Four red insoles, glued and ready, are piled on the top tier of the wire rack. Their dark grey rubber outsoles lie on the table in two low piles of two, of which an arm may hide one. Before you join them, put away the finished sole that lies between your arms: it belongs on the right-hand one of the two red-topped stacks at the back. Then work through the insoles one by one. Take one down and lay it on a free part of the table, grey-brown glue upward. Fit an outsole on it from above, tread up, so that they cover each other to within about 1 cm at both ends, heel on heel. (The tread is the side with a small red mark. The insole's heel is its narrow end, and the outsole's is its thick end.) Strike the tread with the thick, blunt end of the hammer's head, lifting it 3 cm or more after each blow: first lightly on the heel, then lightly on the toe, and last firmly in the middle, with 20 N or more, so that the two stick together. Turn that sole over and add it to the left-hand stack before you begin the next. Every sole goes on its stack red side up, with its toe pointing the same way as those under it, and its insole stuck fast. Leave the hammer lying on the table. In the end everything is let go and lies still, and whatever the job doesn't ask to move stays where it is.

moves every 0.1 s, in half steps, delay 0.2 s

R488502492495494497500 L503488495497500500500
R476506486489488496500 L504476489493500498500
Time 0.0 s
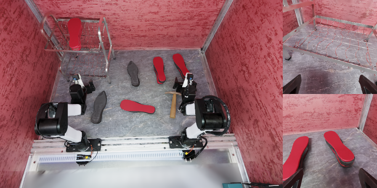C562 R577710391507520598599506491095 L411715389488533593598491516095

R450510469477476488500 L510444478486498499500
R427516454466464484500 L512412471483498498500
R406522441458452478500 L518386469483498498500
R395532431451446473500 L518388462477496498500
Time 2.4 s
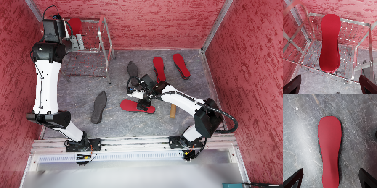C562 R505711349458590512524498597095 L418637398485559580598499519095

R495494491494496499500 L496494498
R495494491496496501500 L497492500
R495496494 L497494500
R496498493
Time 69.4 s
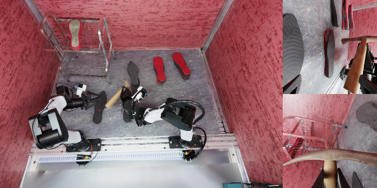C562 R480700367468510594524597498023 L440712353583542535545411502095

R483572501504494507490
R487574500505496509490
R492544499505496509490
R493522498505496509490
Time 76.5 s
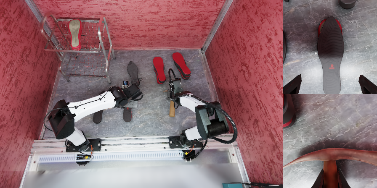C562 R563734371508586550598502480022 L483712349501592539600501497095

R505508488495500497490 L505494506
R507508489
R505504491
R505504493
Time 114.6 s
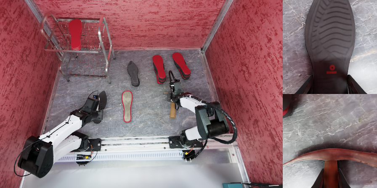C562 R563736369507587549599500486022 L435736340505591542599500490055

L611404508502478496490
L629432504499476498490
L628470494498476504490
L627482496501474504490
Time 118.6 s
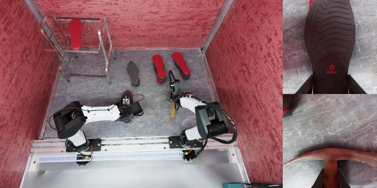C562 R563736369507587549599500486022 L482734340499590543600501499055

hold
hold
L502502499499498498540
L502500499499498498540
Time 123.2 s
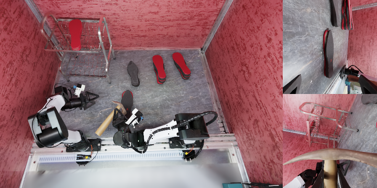C562 R473687327464507593523597501022 L439711352584542535544410502095

hold
hold
hold
R504522502
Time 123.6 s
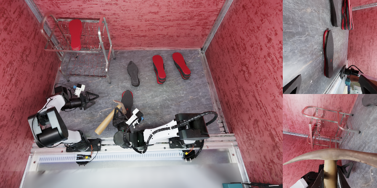C562 R474685327466506594521598502022 L439711353584542535544410502095

R512544505
R511572504
R508602504
R500616500499496496490
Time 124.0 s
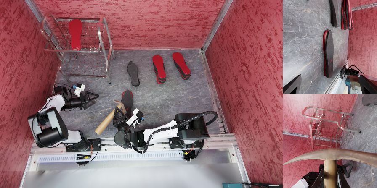C562 R474686327466505594519598501022 L438711353584542535544410501095

R500618500499496496490
R503610500
R503600500
R506572501
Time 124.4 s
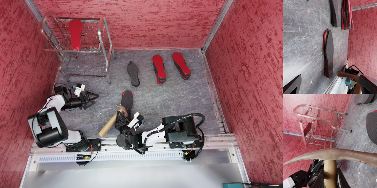C562 R475701327466506594522598502022 L438711353584542535544410501095

R507546502
R508484501
R508442501
R509418511
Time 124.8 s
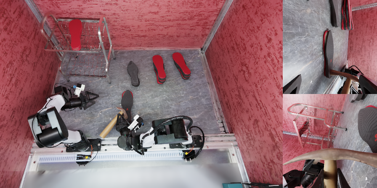C562 R474709327465505594520598502022 L438711353584542535544410501095

R505410519
R499448561499498493490
R496492598500496484490
R495524634500494479490
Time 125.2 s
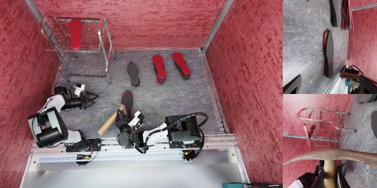C562 R475693329466504594513599501022 L438711353584542535544410502095

R490532647499490483490
R481534636498486488490
R469536619499482493490
R465532579500478497490
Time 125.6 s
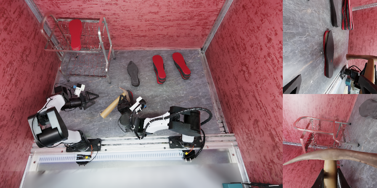C562 R479693352473506596519598500022 L438711353583542535545411502095

R464524548501478502490
R470526517501482504490
R471530503502484506490
R475550498502488506490
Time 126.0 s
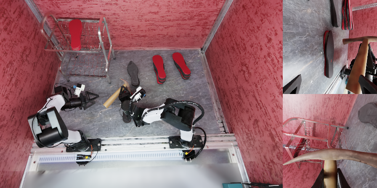C562 R478698367471509595523597498022 L438711353584542535545411502095

R482570497502490506490
R486584496502490506490
R491586495502492506490
R495556494504492507490
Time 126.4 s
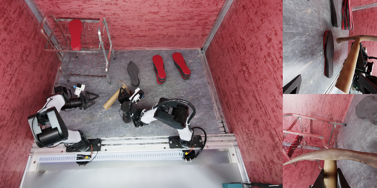C562 R476706368469509595524597499022 L438711353583542535545411502095

R498526494502492509490
R499480493499492506490
R498438491500492503490
R499412483500492503490
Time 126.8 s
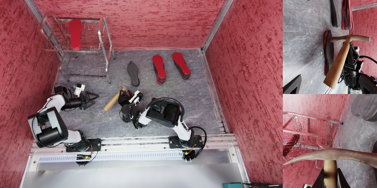C562 R475712368468507595522597500022 L438711353584542535545411502095

R499392474501492507490
R498408447499492506490
R496440420497494500490
R495470407496496495490
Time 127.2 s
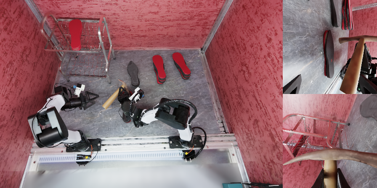C562 R476698366467505594520598501022 L438711353584542535545411502095

R500484406496498495490
R510498440
R518506469
R519512492
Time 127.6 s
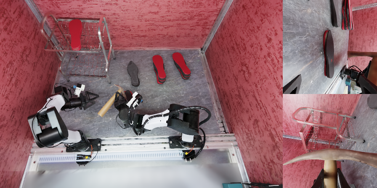C562 R472689351463505593520598502022 L438711353584542535545411502095

R520514502
R514616501
R512720498
R510704499
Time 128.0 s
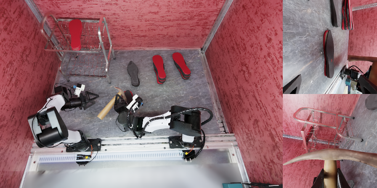C562 R473689348465506593521598502022 L438711353584542535545411502095

R513628497
R514456498498498510490
R514404501
R513392500
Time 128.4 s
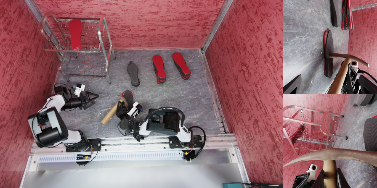C562 R473712348466505594521598502022 L438711353584542535545411502095

R508408501
R500472503498496494490
R497524503496496485490
R498536501496496485490
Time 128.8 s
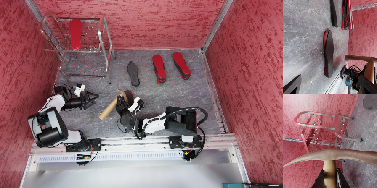C562 R475692348466503594515599502022 L438711353584542535545411502095

R497528503496496493490
R497522503497496497490
R497520503
R497520503
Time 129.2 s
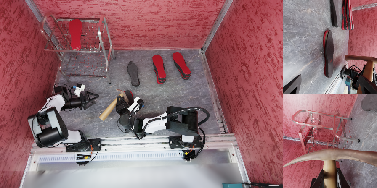C562 R475693348466505594520598502022 L438711353584542535545411502095

R497518500
R499514498
R502508499
R502504499
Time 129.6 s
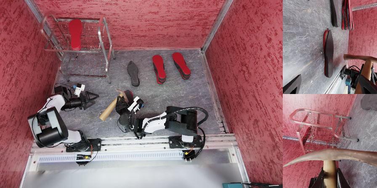C562 R474695348465506594520598501022 L438711353584542535545411502095

hold
hold
hold
hold
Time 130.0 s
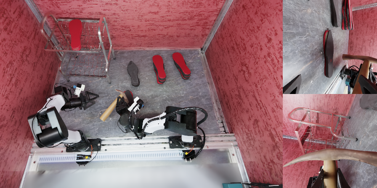C562 R474696348465507593521598501022 L438711353583542535545411502095

hold
hold
hold
R517508504501500486490
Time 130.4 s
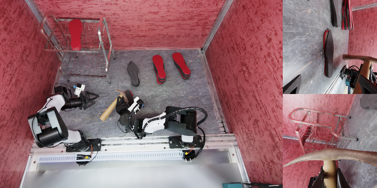C562 R474696348465506593520598501022 L438711353583542535545411502095

R532514507501502473490
R567534514499502443490
R595542520497502419490
R623538525491502408490
R637540526487502404490
